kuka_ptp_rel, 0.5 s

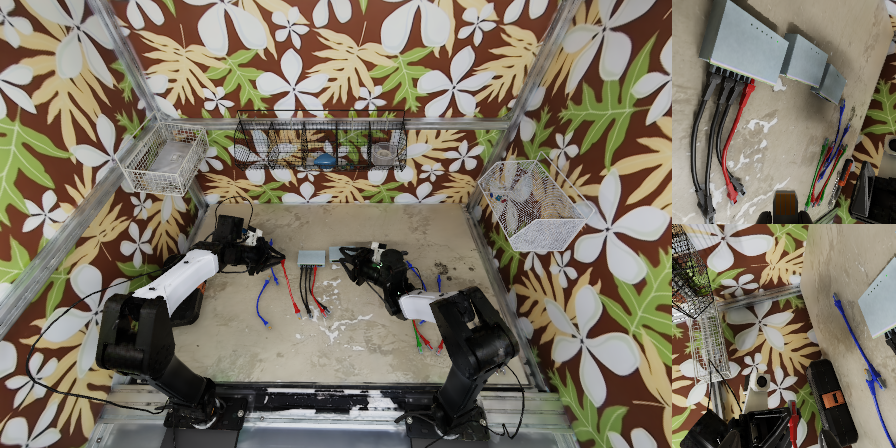R joints 24 100 42 48 -26 96, 392 -40 172, 61 77 -16, -25 -1 -97, 42. L joints -7 93 66 -27 38 -48, 382 152 163, 36 -67 -65, 30 -58 76, 11. Camera -97 -48 886, 65 4 -76, 4 -100 -2

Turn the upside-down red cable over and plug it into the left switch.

R: GRIP(42.3)
L: PTP_REL {A1 -4.85, A2 5.94, A3 -4.93, A4 26.22, A5 6.22, A6 -17.23}
L: GRIP(0.0)
